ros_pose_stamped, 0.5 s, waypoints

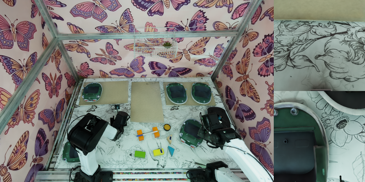R 201 -316 101, 41 -22 -88, -57 -82 -6, 44. L 373 202 14, 81 14 -58, 13 -99 -6, 22. Camera -116 61 883, 63 1 -77, -1 -100 -2
right_pose: {position: {x: 0.2012, y: -0.3156, z: 0.1009}, orientation: {x: 0.924, y: -0.299, z: 0.237, w: 0.042}}
right_gripper: {position: 0.0441}
left_pose: {position: {x: 0.3731, y: 0.2020, z: 0.0141}, orientation: {x: -0.886, y: -0.044, z: -0.457, w: 0.057}}
left_gripper: {position: 0.0223}

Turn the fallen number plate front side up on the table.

right_pose: {position: {x: 0.2022, y: -0.3156, z: 0.1017}, orientation: {x: 0.925, y: -0.297, z: 0.232, w: 0.041}}
right_gripper: {position: 0.0443}
left_pose: {position: {x: 0.3831, y: 0.1980, z: 0.0181}, orientation: {x: -0.857, y: -0.074, z: -0.508, w: 0.044}}
left_gripper: {position: 0.0000}
